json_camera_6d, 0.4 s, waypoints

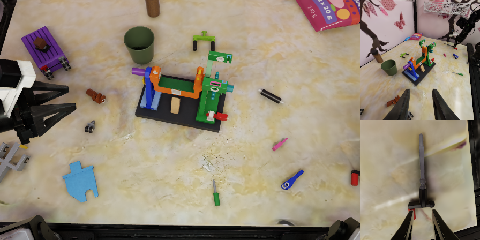R 438 111 672, 13 24 96, 95 25 -19, 32. L -212 -38 542, 85 -29 44, 46 81 -36, 37. Camera 712, -1 -41 -91
{"right": {"position": [0.438, 0.111, 0.672], "rotation": [0.283, -0.939, 0.196, 0.950, 0.247, -0.190], "gripper": 0.032}, "left": {"position": [-0.212, -0.038, 0.542], "rotation": [0.251, -0.514, -0.820, 0.462, 0.808, -0.365], "gripper": 0.037}}

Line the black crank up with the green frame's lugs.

{"right": {"position": [0.443, 0.106, 0.671], "rotation": [0.251, -0.952, 0.178, 0.955, 0.213, -0.205], "gripper": 0.033}, "left": {"position": [-0.212, -0.038, 0.541], "rotation": [0.252, -0.514, -0.820, 0.462, 0.808, -0.364], "gripper": 0.037}}
